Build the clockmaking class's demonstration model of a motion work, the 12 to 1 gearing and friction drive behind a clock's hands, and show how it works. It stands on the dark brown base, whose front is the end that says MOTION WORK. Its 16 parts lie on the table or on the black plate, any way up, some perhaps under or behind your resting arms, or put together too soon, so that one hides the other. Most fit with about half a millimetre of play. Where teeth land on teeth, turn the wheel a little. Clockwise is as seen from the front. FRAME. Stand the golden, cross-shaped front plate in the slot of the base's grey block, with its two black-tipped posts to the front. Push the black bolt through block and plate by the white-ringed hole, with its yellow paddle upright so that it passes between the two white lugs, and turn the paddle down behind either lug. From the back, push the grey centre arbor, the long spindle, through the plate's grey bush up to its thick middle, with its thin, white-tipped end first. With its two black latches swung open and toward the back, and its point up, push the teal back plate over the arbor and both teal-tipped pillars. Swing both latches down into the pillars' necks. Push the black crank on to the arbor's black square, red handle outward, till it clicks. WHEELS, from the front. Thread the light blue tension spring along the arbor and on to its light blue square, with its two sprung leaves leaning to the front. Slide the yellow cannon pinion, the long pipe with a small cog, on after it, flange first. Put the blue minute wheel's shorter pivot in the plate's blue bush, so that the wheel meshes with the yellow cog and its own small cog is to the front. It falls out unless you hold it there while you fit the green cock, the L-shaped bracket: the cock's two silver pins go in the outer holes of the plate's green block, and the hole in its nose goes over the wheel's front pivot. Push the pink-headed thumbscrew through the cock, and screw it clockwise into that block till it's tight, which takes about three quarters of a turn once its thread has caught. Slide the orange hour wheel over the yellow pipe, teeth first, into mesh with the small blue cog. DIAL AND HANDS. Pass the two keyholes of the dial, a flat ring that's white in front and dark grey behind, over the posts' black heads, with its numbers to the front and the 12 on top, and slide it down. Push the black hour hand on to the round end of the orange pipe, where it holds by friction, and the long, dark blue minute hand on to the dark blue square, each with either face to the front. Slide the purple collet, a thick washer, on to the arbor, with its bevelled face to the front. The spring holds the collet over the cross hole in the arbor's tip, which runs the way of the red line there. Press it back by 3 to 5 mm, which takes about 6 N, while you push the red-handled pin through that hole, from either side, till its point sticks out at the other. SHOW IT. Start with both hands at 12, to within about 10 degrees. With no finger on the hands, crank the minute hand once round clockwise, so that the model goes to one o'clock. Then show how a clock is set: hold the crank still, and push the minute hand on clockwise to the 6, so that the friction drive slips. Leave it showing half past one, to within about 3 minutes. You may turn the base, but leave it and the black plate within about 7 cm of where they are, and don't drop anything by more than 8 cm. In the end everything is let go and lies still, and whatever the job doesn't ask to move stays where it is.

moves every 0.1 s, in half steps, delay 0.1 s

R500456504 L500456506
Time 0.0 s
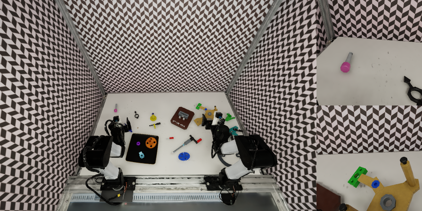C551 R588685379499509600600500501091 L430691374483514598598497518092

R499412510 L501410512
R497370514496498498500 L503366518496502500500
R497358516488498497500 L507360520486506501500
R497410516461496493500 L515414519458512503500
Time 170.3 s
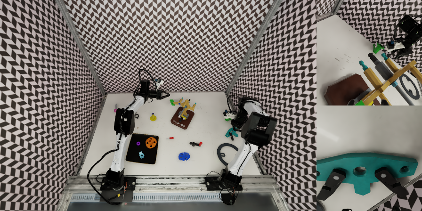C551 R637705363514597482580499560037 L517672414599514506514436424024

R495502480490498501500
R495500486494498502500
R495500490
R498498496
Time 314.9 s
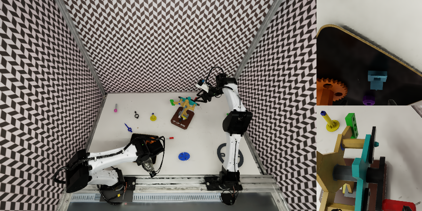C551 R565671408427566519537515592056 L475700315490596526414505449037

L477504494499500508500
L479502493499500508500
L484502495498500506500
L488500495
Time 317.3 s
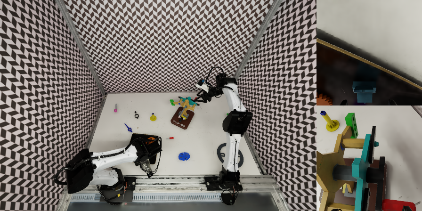C551 R566671408427566519537514592056 L470707316486596525414500448037

L511520509502502498500
L509520509
L505520508500502500500
L505514508
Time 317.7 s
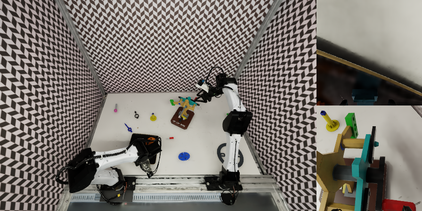C551 R566671408427566519537514592056 L469710317486596525414500449037

L507508508
L510504505
L508504505
L508504503
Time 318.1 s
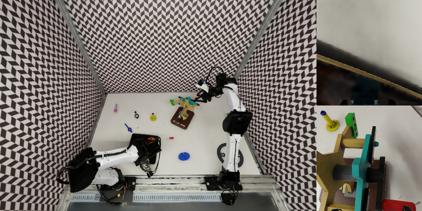C551 R566671408427566519537514592056 L469711317485596525414500449037

L508504503
L506504504
L506502502
L504500502
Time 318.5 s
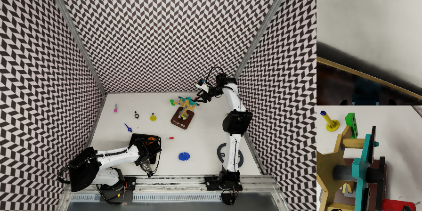C551 R566671408427566519537514592056 L470711318486596525414500449037

hold
hold
hold
L500500500500500500462
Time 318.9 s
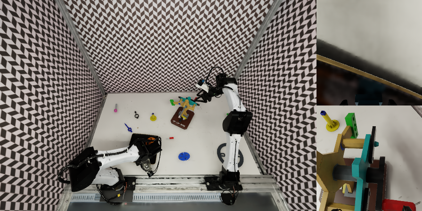C551 R566671408427566519537514592056 L470711318486596525414501449037

L500500500500500500462
L500500500500500500482
L500500498500500500482
L500500498500500500482
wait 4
R509480481500506504500 L500486500
R517458461503510508500 L500472502
